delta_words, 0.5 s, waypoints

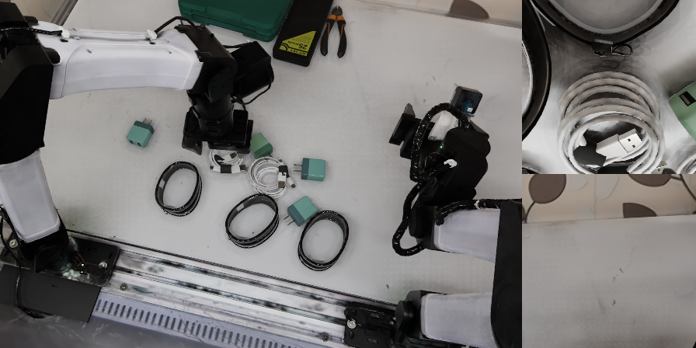R 307 591 389, 26 26 93, 96 3 -28, 93. L -79 655 360, -2 100 -2, 100 2 -8, 71. Camera 698, 0 90 43, 100 0 0

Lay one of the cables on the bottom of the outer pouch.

R right 0 L right 3 down 27 away 1 cw 2 tipright 1 open 1
